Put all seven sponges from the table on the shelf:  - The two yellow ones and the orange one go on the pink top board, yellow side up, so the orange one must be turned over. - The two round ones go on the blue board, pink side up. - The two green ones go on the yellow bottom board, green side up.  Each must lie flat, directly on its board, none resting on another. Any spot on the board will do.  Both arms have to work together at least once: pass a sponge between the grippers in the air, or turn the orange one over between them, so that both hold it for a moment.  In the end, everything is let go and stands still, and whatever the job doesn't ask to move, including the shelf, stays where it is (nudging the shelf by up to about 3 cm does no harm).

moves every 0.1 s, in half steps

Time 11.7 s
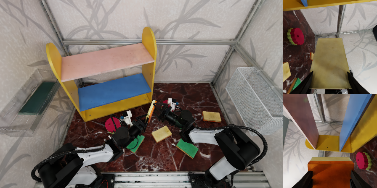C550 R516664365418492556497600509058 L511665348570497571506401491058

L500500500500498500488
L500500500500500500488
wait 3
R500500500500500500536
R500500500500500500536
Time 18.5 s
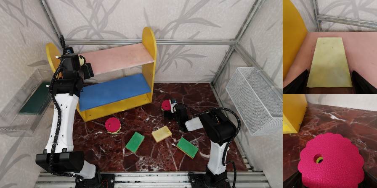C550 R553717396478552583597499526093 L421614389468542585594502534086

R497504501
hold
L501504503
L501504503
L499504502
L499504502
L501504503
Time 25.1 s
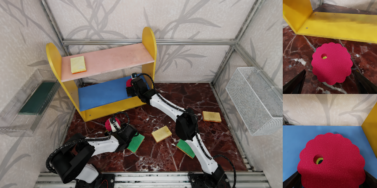C550 R488681418471552580594499535093 L456706353456552573586504550093

L505530527505502493500
L508524526505502491500
L510522525505504491500
L512520521505504491500
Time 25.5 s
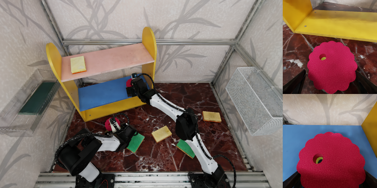C550 R488681418471552580594499535093 L454711355455551573586504551093

L509522518503504492500
L509518516501504492500
L510516514501504492500
L509516512498504493500
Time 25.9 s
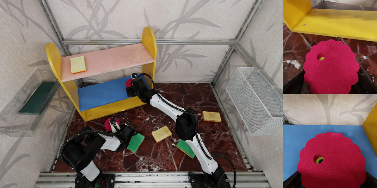C550 R488681418470552580594499535093 L454713356454551573586504551093

L508520507498504495500
L508516507498504495500
L509512505498506493500
L510508508499504491500
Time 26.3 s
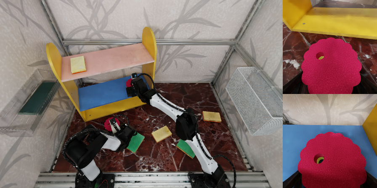C550 R488681418470552580594499535093 L453715356454551572586505551093

L510506508499504491500
L512504508499504491500
L512504508501504492500
L513502507500504494500
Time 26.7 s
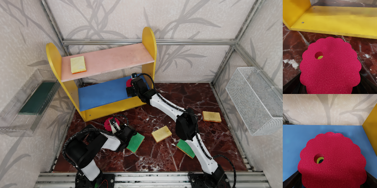C550 R488681418470552580594499535093 L454715357455552573586504551093

L509502505499504496500
L506502502
L504500501
hold
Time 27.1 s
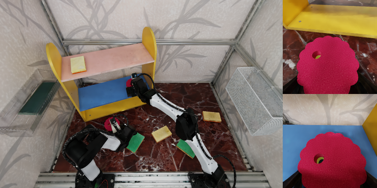C550 R488681418470552580594499535093 L455715357457553573587503549093

hold
hold
L499500502502500501469
L500500500502500501469
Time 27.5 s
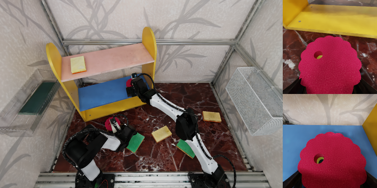C550 R488681418470552580594499535093 L455715357457553573587502549080

R502494494 L500500500502500501482
R504490489502502501500 L498502499500498500484
R508480477503502503500 L495496496497498501484
R514472465 L494488494496498505484
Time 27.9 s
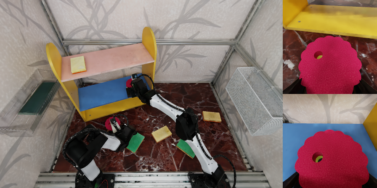C550 R488683418470552580594500535093 L455715357457553573587503549079

R537468430494508500500 L489476488491498507490
R559474400483514494500 L486462485488498509490
R566488362467528492500 L486434485488502511490
R566498337453538494500 L486416485485506512490
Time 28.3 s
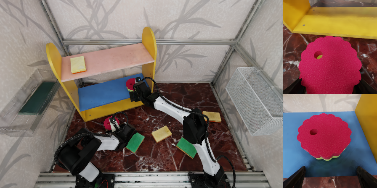C550 R495682404477561576596500529093 L454710356456554571587507548079

R550504333447546500500 L487386500491512507490
R545514336442552503500 L486366514497518503490
R544520346441556505500 L473356529503522499490
R543516354440558507500 L464358536507526498490
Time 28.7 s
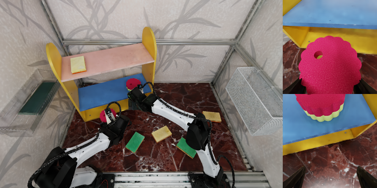C550 R497683382487578561599509509093 L450688359460552576590503544079

R542520356441560505500 L457378551505528498490
R541532353437560503500 L458396566503530499490
R535548351434558500500 L451418591501528498490
R532562350431556497500 L446430610503524499490
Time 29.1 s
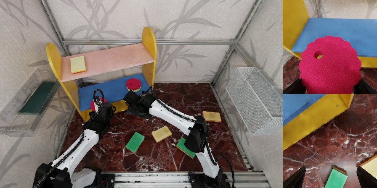C550 R498684364493591541597516480093 L437674369465553577591502541079

R522564359432552493500 L449450620505522498490
R514556369436550495500 L458458621509520499490
R497552393446542498500 L469466606513518498490
R489552411454536503500 L475470595516514497490
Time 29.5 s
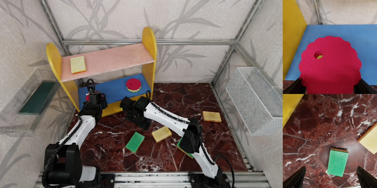C550 R495691349496598517589512456093 L427676384467557575593504537079

R495568435466526499500 L485478573518512498490
R505584449475516493500 L490482560518508498490
R527590454478510484500 L496482547517508500490
R537580456482504479500 L499484540515506499490
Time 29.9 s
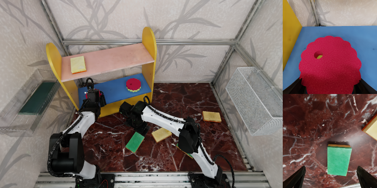C550 R494701345495600508585508448093 L424680391469557576594503535079

R534552463485502482500 L499488532511504498490
R528534468489502483500 L502496524510504497490
R524522473490500486500 L502494518507504498490
R527520471490500486500 L504492514505504498490
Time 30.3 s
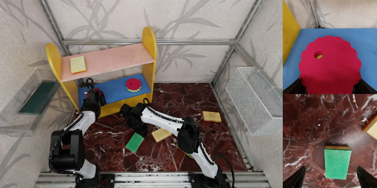C550 R494704344496600507585507447093 L423680393469555578594503535079

R527520471490500486500 L504492512505504498490
R527520471491500484500 L505492510505504498490
R526516475492500487500 L505492510505504498490
R520510479493500489500 L505492510503504497490
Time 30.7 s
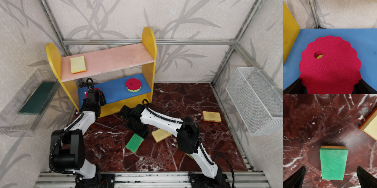C550 R496706341500600504585502447093 L423680393469555578594502535079

R517508489494500492500 L506492508
R510502495 L504492508
R504500499 L504492508
L502492505
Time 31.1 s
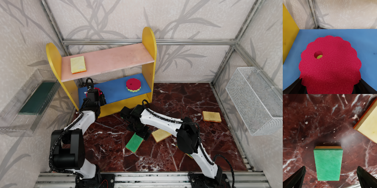C550 R498707340503600502585499447093 L424680394471555578594501534079

L503492503
L501492503
R497498503 L499492502
R497498503 L500494500
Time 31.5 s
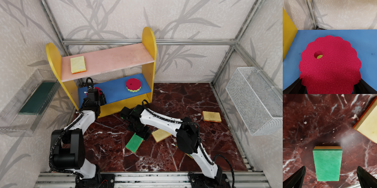C550 R498707340503600502585498447093 L424680394472555579594501533079

R497498503 L498496499
R497498503 L498496499
R497496503 L498496499
R497498503 L498496499
R497498501 L498496499
R496498501 L498496499
R497498501
R497498503
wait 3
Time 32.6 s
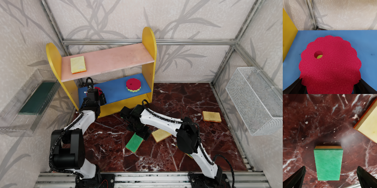C550 R497707340503600502585499447093 L424680394472554579594501533078

hold
hold
hold
hold
R491518501501502503500 L500500500502500501517
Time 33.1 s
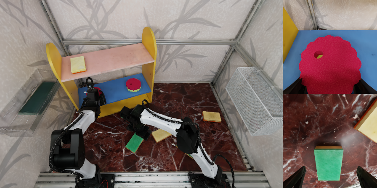C550 R497707340502600502585499447093 L424680394471554579594501534080

R483536505503502503500 L500500500502500501517
R484552503 L500500500502500501513
R494562500
R501558496
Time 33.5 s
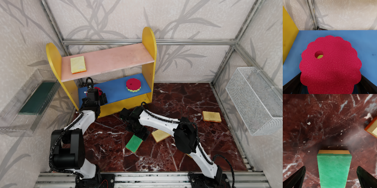C550 R495713341501600503585501447093 L424680394471554579594501534093

R501548496
R505536493499502497500
R507532492
R510526491
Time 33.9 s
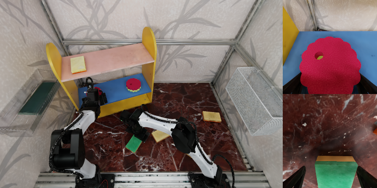C550 R495717342500600503585501447093 L424679395471553579594501534093

R510520491 L501504498
R510514491 L501506496
R510512491 L499504496
R510512491498502495500
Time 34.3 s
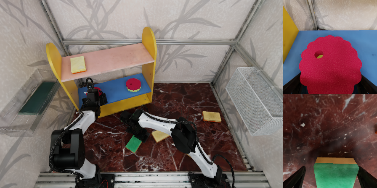C550 R495718342500600503585502447093 L424680394471554579594501534093

R510510491498502495500
R510508491
R507506492
R506504496
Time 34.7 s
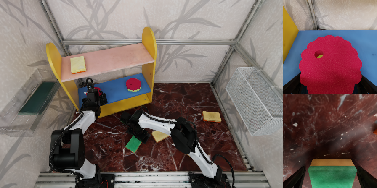C550 R496720340502600502584500446093 L424680394471554579594501534093

hold
hold
hold
hold
hold
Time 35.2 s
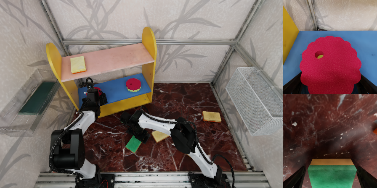C550 R496720340502600502584499446093 L424679394471553579594501534093

hold
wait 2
R499500502500500500460 L503500491
R499500502500500500460 L507498479496500499500
R499500502500500500470 L511494457494498500500
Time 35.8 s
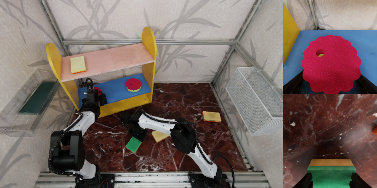C550 R496720340503600502584499446057 L424679393471553579594501534093

R499500502500500500488 L515492440489496500500
R500492500500500500489 L528484414490504503500
R503484499500500500489 L536478398489510507500
R505474498499500497490 L541488372493520514500
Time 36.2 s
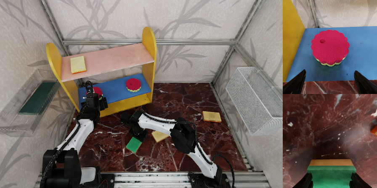C550 R497720340504600501584497446057 L429672380473552581595503530093

R505464498 L543498358493530521500
R505450498499498497490 L544524350492532529500
R508442496 L547534355491534533500
R495430507502494505490 L563532376497534533500
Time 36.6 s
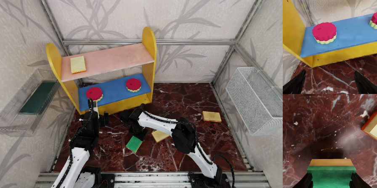C550 R497715340505600500584496446057 L437670355482545588598514514093

R487426519504490512490 L568524390504534531500
R483424536507484522490 L573518418507530528500
R482422547507478528490 L570514440510524525500
R488418566507474534490 L571510461510518519500
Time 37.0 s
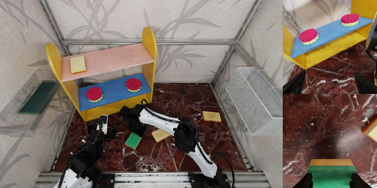C550 R496709344500600501587501451057 L454670341501533594597524491093

R482400581511472542490 L571506472514512514500
R478392586515472548490 L589500476519512507500
R475388584517472548490 L610498482521512501500
R476394574518472546490 L621516487515516505500
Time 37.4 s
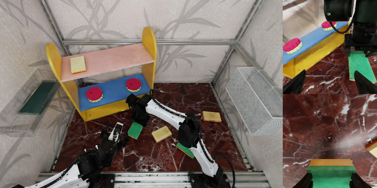C550 R496700357485599504590515459057 L473672335516528595591532475093

R475400570518474545490 L621530494510516508500
R480414557516476539490 L588528516508510507500
R480418552517480536490 L563522533504506506500
R480424546517484531490 L529514544502498505500
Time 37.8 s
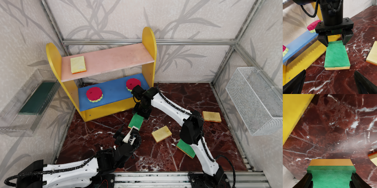C550 R496694365473596505590527465057 L486680337519529594586542470093

R481430542517488529490 L511512548501494504500
R483444530513490524490 L508508532
R484454520510492519490 L511502517
R482456515511492517490 L515496505
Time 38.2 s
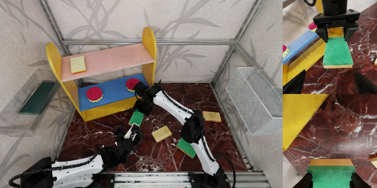C550 R496691368468595507589532468057 L485681341515529595586544473093

R483458513512492515490 L513498505
R483462511510494514490 L511500504
R483462511510494514490 L511502504
R485464512510496514490 L509502503
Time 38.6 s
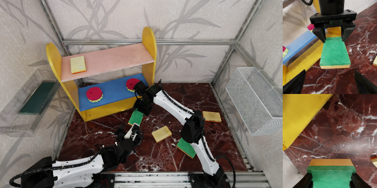C550 R495690369466594507589534470057 L486682341516529594585544472093

R490468511509496512490 L507498505
R495472507506498508490 L505494504
R499478504504500506490 L503492503
R499482502 L502496501
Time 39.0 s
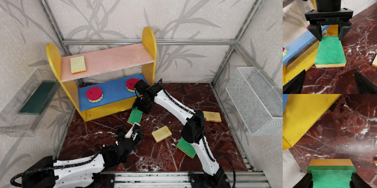C550 R494687370462592509588539472057 L487681342517529594586543471093

R500490500
hold
R501506498
R501508498
R501508498
R501508498
R501508498
R501508498
R501508498
R501508498
R501508498
R501508498
R501506498
R501506498
R501506498 L505494510503502497500
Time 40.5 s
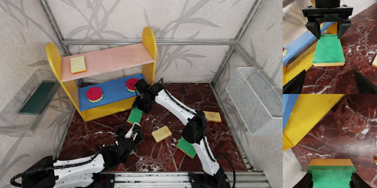C550 R494685370461592510587540472057 L487681342517529594586543471093

R501506498 L510488520507502492500
L514488532507504492500
L516488538507504492500
L516490538506506494500
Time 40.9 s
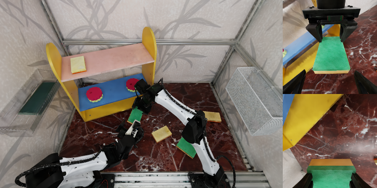C550 R494686370462592510588539472057 L487682347516528595586542473093

L518488534506506494500
L516490527504504495500
L513490524
L510492514
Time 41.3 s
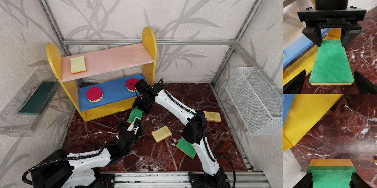C550 R494686370462592510587540472057 L489682351516527595587542473093

L506492508
L506494502
L506494502
L504494501
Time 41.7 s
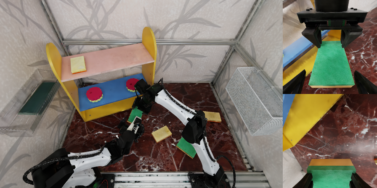C550 R494686370462592510587540472057 L489682352517527595587541473093

L504496501
L502496501501502498460
L501498503500500500460
L501500503500500500470
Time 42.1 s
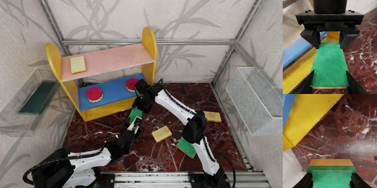C550 R493686370461592510587540471057 L490681352518526595587541472057

L499498502500498500489
L499498502500498500490
L497498501500498500490
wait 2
R503500499499498497538
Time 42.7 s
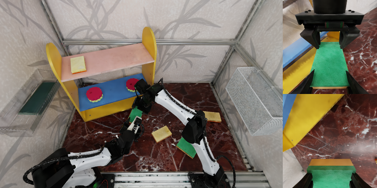C550 R494686370461592510587540471063 L490681352518526595587541472057

R503500499499498497538
R503500499501498498524
L496504499
R497502503 L496506499
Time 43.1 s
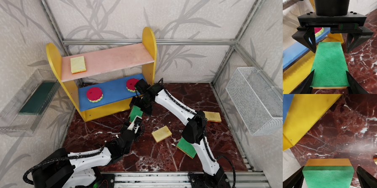C550 R494686369462592509588539472093 L490680352518526595587541472057

R497502503 L496506499
R502496501 L493510491
R507490498498500499500 L488514481
R516478491497500497500 L478518465499496502490
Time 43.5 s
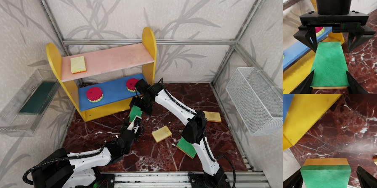C550 R494685369462592509588539472093 L489680352517525595587541474057

R525468483493500495500 L469522451497494501490
R532458486496496494500 L470514453501494490490
R541450487498494495500 L470506464505490479490
R548454502504488495500 L470514496506482470490
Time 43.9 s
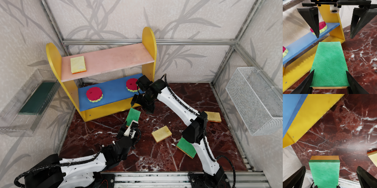C550 R497677368463592509589538475093 L485681346515523596590537477057

R555466513508482494500 L471518522506476464490
R568484524514472490500 L462532554503466461490
R580496532517464487500 L449544578500456458490
R597510538519456481500 L443552596500450458490
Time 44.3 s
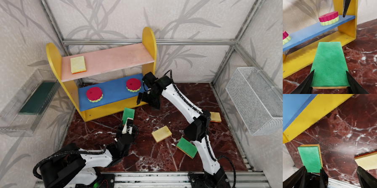C550 R507678373466594509593535487093 L478690355498525597596527495057

R611516541521452478500 L449548609503448455490
R617518547523448476500 L453544615509450457490
R616518551525446477500 L453548615510452459490
R612520556527446478500 L458546606509464467490
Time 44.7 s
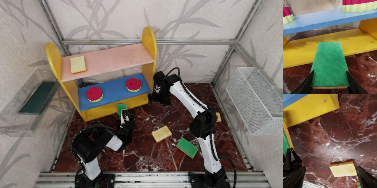C550 R526685381477597509597522510093 L469701374475528593597512523057

R609524557527446478500 L465540598509476475490
R605524556525448477500 L473532582508488484490
R602524555523450476500 L480532569503496491490
R593520548520454479500 L488528553502502494490
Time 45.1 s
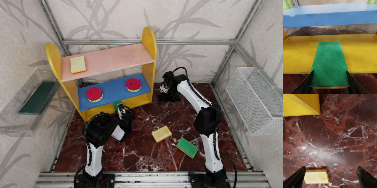C550 R543692390486598512594509534093 L462707388465528590594504535057

R587522541517460481500 L493524544501504496490
R576520531514466484500 L498520535501506498490
R565518525512472485500 L500518530501506498490
R551510518508480490500 L500516523500506500490
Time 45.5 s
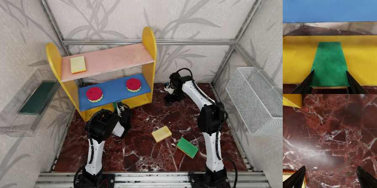C550 R555698395492599515588500548093 L460709393465528589593502536057

R540502512505486493500 L500516519500506500490
R527498503504492495500 L504514512497506501490
R516498497 L506510506498506499490
R508498494 L509506503498508499490
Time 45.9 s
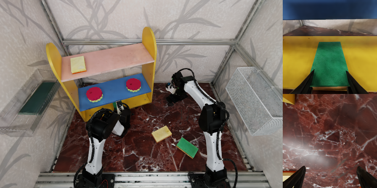C550 R559699397494599516585496553093 L459710395465528589593502536057

R505494493 L508508501497508501490
R505494493 L506510500497506501490
R505494493 L507508498497506501490
R504490495 L505508498
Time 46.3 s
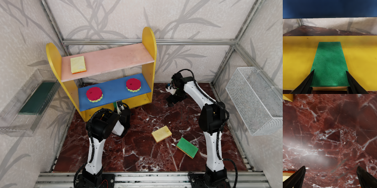C550 R559700396495599515585496553093 L460710396466528590594502535057

R503484499 L503508499
R503486499 L501506498
R503492499 L499506497
L499502497
